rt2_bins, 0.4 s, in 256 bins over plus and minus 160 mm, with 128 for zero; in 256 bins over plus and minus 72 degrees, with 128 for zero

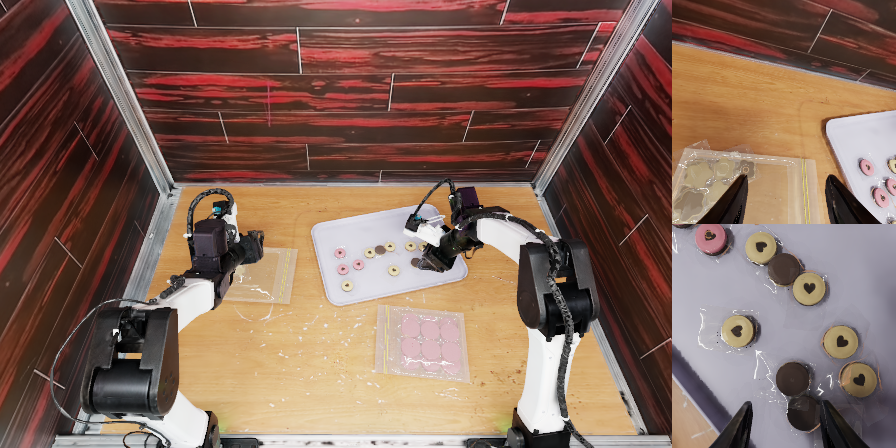R 442 -177 48, 20 43 -88, 88 -48 -3, 46. L 444 258 139, 85 -21 -49, -6 -95 30, 53. Camera -126 52 899, 63 0 -78, 0 -100 0

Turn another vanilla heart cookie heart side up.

0 129 132 109 128 127 129 121 128 128 128 128 128 128 102
